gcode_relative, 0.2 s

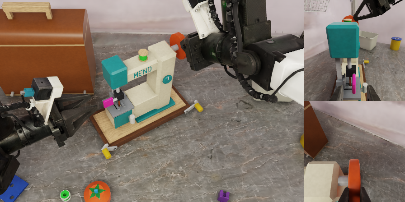R 452 -104 238, 71 42 -56, 51 -86 0, 14. L 334 111 171, 51 -86 0, -86 -51 0, 28. Camera -29 0 681, 59 -4 -81, -2 -100 4

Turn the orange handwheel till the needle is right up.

T1 G91 G1 X-2.0 Y-1.1 Z-1.7 A2.2 B-3.8 C-0.1 S0.0
T2 G91 G1 X0.0 Y0.0 Z0.0 A0.0 B0.0 C0.0 S28.4
